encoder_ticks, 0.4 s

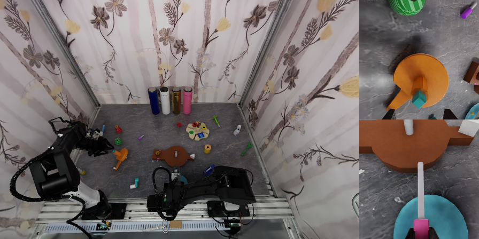R joints 90 97 55 -53 46 99, 117 -49 71, 72 -7 -69, -11 -99 -1, 12. L joints 23 91 65 -63 33 1, 285 328 107, 20 -48 -86, 30 -80 52, 45. Camera -141 -59 877, 64 -1 -77, -2 -100 0
3076,3147,2671,1441,2572,3173,12,2313,3083,2783,1328,2418,2057,45

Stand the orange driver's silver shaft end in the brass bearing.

3076,3147,2671,1441,2572,3173,0,2316,3100,2774,1316,2438,2052,44
